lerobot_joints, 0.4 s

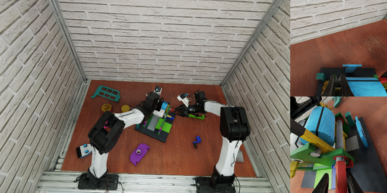R joints 4 121 76 -25 -62 -33, 413 -125 78, 9 89 -45, 79 -34 -51, 32. L joints -37 111 71 12 -12 -6, 458 -1 149, 81 -36 -47, -40 -91 0, 9. Camera -111 93 905, 61 -2 -79, 2 -100 4
{"right_j1.pos": 4.4, "right_j2.pos": 120.8, "right_j3.pos": 76.3, "right_j4.pos": -25.3, "right_j5.pos": -61.6, "right_j6.pos": -33.2, "right_grip.pos": 34, "left_j1.pos": -37.2, "left_j2.pos": 111.0, "left_j3.pos": 70.6, "left_j4.pos": 12.1, "left_j5.pos": -12.0, "left_j6.pos": -6.2, "left_grip.pos": 10}

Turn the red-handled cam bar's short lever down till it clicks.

{"right_j1.pos": 3.9, "right_j2.pos": 122.0, "right_j3.pos": 77.1, "right_j4.pos": -25.5, "right_j5.pos": -63.6, "right_j6.pos": -31.8, "right_grip.pos": 35, "left_j1.pos": -37.2, "left_j2.pos": 111.3, "left_j3.pos": 70.7, "left_j4.pos": 12.2, "left_j5.pos": -12.6, "left_j6.pos": -6.5, "left_grip.pos": 0}
